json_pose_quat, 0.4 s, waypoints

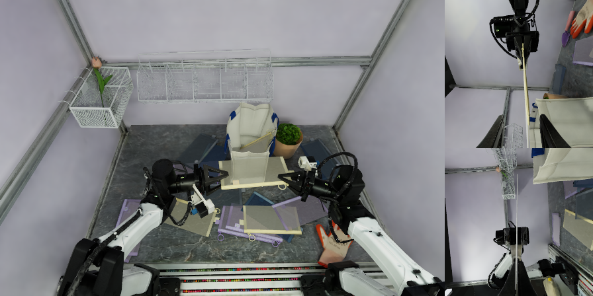R 269 -131 282, 39 92 -5, -9 -1 -100, 3. L 263 56 290, 11 -99 1, -4 -1 -100, 39. Camera -109 70 900, 63 -2 -78, -2 -100 0
{"right": {"position": [0.269, -0.131, 0.282], "rotation": [0.681, -0.703, 0.173, -0.113], "gripper": 0.003}, "left": {"position": [0.263, 0.056, 0.290], "rotation": [0.026, -0.055, 0.703, -0.708], "gripper": 0.039}}

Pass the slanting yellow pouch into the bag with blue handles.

{"right": {"position": [0.328, -0.128, 0.304], "rotation": [0.630, -0.717, 0.225, -0.195], "gripper": 0.000}, "left": {"position": [0.244, 0.091, 0.279], "rotation": [0.029, -0.109, 0.709, -0.696], "gripper": 0.040}}
